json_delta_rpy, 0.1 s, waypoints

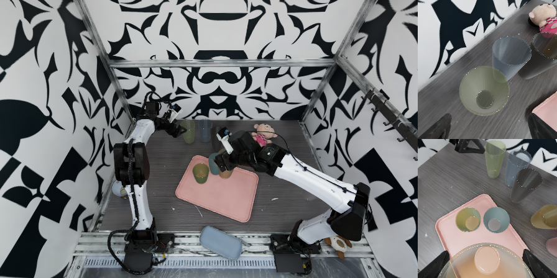R 278 -2 271, 56 44 -71, 62 -79 0, 80. L 534 218 174, 49 -62 -61, -77 -64 2, 89. Camera -146 61 896, 63 0 -78, 0 -100 0

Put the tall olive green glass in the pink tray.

{"right": {"position": {"x": 0.0, "y": 0.0, "z": 1.1}, "rotation": {"roll": -0.2, "pitch": 0.2, "yaw": 0.0}, "grip": 0.77}, "left": {"position": {"x": 8.9, "y": -0.2, "z": 2.6}, "rotation": {"roll": -1.2, "pitch": -2.4, "yaw": -1.0}, "grip": 1.00}}
